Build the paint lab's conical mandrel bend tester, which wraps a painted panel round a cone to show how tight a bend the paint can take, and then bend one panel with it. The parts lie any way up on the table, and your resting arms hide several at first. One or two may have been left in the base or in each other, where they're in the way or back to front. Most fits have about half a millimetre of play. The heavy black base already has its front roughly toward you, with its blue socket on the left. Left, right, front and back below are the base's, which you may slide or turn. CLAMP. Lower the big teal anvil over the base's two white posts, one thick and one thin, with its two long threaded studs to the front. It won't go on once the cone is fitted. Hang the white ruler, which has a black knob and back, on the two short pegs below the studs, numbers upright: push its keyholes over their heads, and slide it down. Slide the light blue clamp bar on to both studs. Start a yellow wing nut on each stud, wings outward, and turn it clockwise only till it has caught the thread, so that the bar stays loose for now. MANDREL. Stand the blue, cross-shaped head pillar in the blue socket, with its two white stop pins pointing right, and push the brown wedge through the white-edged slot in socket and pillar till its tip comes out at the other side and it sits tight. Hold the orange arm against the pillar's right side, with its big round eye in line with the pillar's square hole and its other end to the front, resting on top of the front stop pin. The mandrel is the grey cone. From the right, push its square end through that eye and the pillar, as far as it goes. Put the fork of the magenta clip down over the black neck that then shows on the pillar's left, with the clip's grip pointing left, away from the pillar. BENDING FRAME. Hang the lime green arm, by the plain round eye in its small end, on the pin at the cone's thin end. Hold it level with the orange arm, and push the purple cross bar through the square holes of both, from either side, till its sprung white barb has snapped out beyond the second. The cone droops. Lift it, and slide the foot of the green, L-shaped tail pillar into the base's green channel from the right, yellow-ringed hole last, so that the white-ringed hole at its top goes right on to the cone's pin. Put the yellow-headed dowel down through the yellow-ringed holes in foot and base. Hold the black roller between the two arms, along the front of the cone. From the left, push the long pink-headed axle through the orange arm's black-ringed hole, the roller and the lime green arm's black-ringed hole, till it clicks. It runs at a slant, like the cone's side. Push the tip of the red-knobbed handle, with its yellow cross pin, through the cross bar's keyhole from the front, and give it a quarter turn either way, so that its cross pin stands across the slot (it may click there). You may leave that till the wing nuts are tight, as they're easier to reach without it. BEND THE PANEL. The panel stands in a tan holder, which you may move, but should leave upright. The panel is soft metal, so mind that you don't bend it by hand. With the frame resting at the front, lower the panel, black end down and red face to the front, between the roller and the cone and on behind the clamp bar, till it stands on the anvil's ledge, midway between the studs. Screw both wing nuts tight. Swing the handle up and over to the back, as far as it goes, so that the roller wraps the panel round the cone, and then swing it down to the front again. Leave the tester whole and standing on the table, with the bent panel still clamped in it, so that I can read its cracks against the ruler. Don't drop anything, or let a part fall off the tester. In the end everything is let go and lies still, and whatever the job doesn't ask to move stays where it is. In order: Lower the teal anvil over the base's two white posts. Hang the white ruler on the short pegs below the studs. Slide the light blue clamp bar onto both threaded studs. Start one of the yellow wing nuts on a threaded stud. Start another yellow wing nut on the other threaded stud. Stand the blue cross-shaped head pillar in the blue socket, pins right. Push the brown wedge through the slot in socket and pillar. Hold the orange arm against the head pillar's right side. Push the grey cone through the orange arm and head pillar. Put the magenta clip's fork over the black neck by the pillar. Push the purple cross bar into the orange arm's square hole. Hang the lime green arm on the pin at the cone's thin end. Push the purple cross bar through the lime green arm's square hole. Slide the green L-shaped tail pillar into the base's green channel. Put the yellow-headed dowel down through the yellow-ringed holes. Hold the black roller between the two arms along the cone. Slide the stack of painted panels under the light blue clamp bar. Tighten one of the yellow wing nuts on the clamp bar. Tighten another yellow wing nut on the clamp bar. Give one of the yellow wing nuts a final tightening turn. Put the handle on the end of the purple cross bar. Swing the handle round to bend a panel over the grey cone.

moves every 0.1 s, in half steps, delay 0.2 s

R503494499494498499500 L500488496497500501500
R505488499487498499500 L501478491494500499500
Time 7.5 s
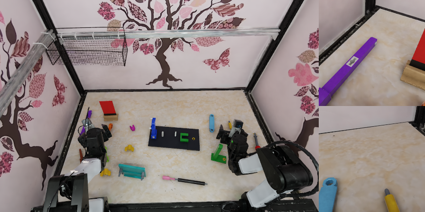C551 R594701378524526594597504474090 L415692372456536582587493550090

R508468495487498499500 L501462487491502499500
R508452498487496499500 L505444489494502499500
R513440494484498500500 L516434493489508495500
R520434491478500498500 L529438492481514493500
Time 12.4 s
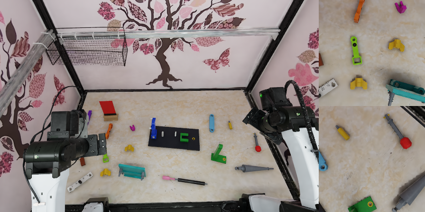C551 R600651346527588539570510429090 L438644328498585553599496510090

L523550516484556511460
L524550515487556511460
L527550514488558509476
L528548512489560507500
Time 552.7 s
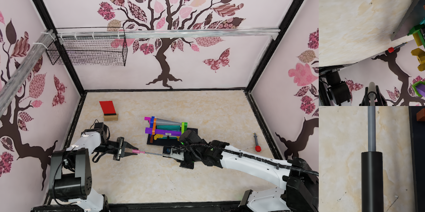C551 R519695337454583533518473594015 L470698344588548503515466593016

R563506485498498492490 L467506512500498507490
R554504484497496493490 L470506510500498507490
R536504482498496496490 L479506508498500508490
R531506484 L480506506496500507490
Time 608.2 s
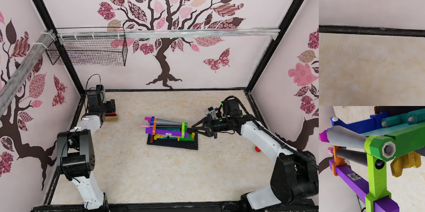C551 R541678363417554515550583476020 L424687415493552585600499508072

L499456509506500501500
L498454511506500501500
L498454511507500500500
L500452512509500501500
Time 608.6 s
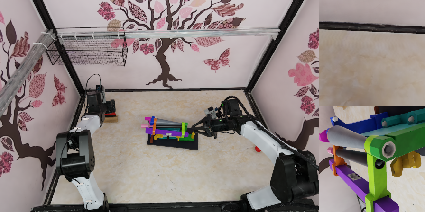C551 R541678363417554515550583476020 L424687414493554584600499509072

L499450513509500501500
L499448513509500501500
L498442515511500502500
L497438520513500501500
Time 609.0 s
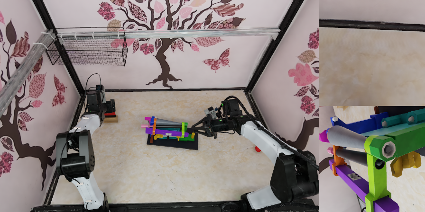C551 R541678363417554515550583476020 L424687414493556583600499509072

L497438520515500502500
L497438520515500502500
L496438521518500502500
L496438521518500502500
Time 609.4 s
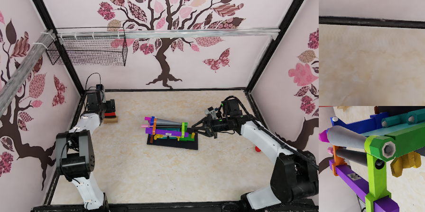C551 R541678363417554515550583476020 L424687414493557582600499509072

L498438522518500502500
L498438522518500502500
L498440522518500502500
L497446520518500502500
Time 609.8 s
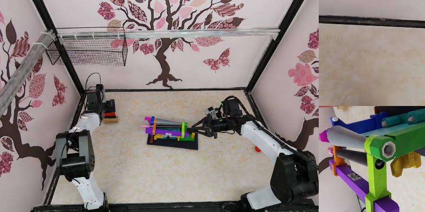C551 R541678363417554515550583476020 L424687414493558581600499509072

L499456513515500502500
L499468509511500502500
L499478506509500501500
L500490504
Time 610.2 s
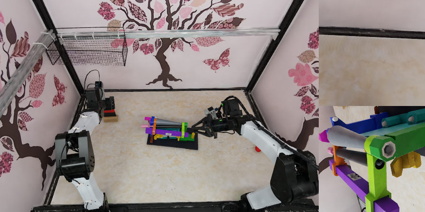C551 R541678363417554515550583476020 L424682415493554584600499509072

hold
L501506498
L499510497
L500510496
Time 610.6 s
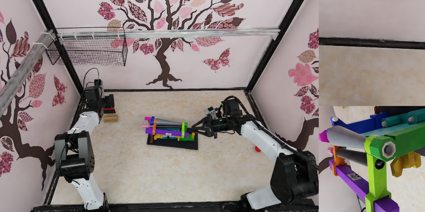C551 R541678363417554515550583476020 L424678417493550586600499509072

L500510496
L499510497
L500510496
L499510497
L500510496
L499510497
R495502504511492493500 L511502486499492502500
R489504510522482487500 L521492473500484504500
R492498514527478483500 L544472466506484506500
R492490516531476484500 L556450469510486506500
R495482511531478484500 L554442472513488506500
